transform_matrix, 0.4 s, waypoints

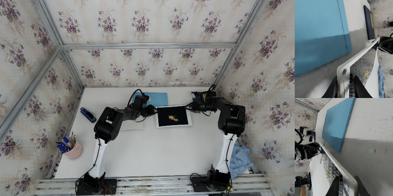R 474 -256 54, 29 83 -48, 26 -55 -80, 23. L 456 -39 40, 29 -82 -50, -22 -57 80, 22. Camera -129 56 882, 65 -3 -76, -3 -100 2
right matrix: 0.921 0.262 0.287 0.474 -0.104 -0.546 0.831 -0.256 0.375 -0.796 -0.476 0.054; gripper: 0.023
left matrix: 0.932 -0.216 0.293 0.456 0.125 -0.566 -0.815 -0.039 0.341 0.796 -0.500 0.040; gripper: 0.022

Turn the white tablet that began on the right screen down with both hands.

right matrix: 0.931 0.242 0.274 0.472 -0.097 -0.559 0.823 -0.256 0.353 -0.793 -0.497 0.047; gripper: 0.022
left matrix: 0.925 -0.223 0.308 0.460 0.135 -0.565 -0.814 -0.039 0.356 0.794 -0.493 0.045
